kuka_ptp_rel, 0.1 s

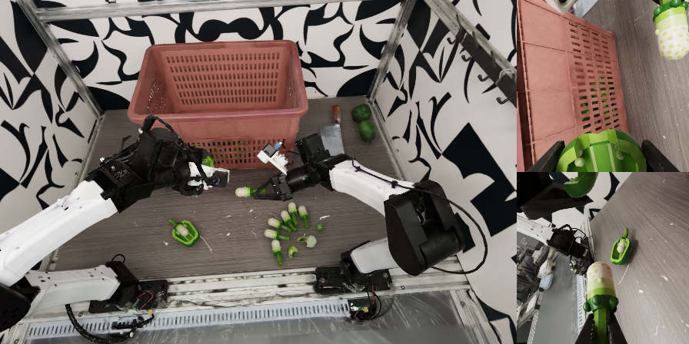R joints 22 76 42 -22 -66 -4, 198 -61 178, -12 93 -34, 68 -18 -71, 11. L joints -43 66 59 -31 -3 70, 252 69 245, 58 -50 -65, -67 16 -72, 66. Camera -186 -45 841, 57 -3 -82, -7 -100 -2

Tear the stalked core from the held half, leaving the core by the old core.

R: PTP_REL {A1 -1.33, A2 -0.58, A3 -0.22, A4 -2.44, A5 0.80, A6 -3.91}
R: GRIP(0.0)
L: PTP_REL {A1 0.95, A2 0.63, A3 2.44, A4 -1.46, A5 1.23, A6 -0.18}
L: GRIP(63.2)
